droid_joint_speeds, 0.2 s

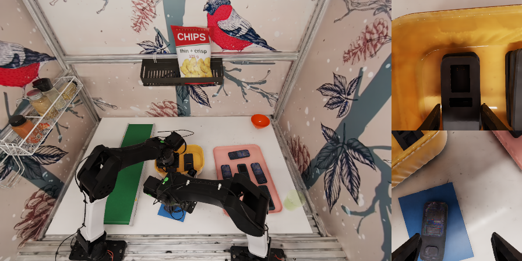R joints 69 107 78 -62 26 96, 193 -18 83, 39 -17 -91, -48 -88 -4, 81. L joints -35 117 84 -42 -11 -39, 376 74 40, 32 3 -95, 8 -100 0, 46. Camera -131 -86 847, 68 4 -74, 4 -100 -1

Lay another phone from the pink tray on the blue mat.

[-0.21, -0.59, -0.67, 0.26, -0.01, -0.51, 0.07, -0.02, -0.02, 0.11, -0.14, -0.01, -0.01, 0.60]
